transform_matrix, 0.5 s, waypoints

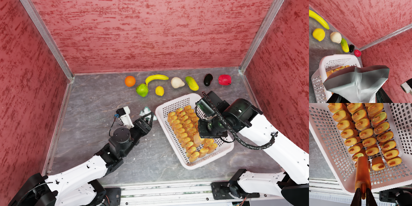R 186 -158 219, 20 14 -97, -1 -99 -14, 5. L 276 62 222, 82 -57 -9, -21 -44 87, 41. Camera -107 44 890, 56 -1 -83, -5 -100 -2
right matrix: 0.980 -0.008 0.197 0.186 -0.036 -0.990 0.140 -0.158 0.194 -0.144 -0.970 0.219; gripper: 0.005
left matrix: 0.537 -0.206 0.818 0.276 0.696 -0.440 -0.567 0.062 0.477 0.874 -0.093 0.222; gripper: 0.041

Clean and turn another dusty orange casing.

right matrix: 0.856 0.488 0.172 0.172 0.473 -0.873 0.120 -0.180 0.209 -0.022 -0.978 0.209; gripper: 0.000
left gripper: 0.030
